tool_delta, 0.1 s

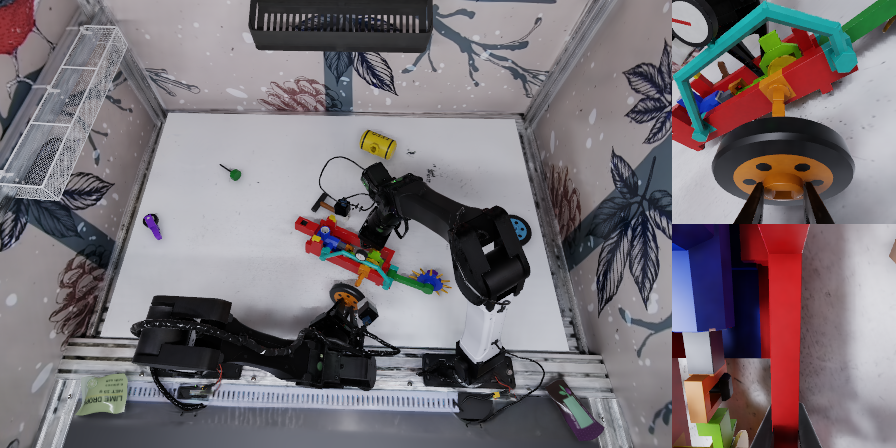R 66 876 391, -31 95 -7, 44 21 88, 12. L 10 853 224, 25 48 84, 70 50 -50, 25. Camera 908, -1 89 45, 100 1 0

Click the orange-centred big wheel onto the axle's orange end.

R500500500500500500488 L515496498503507494475
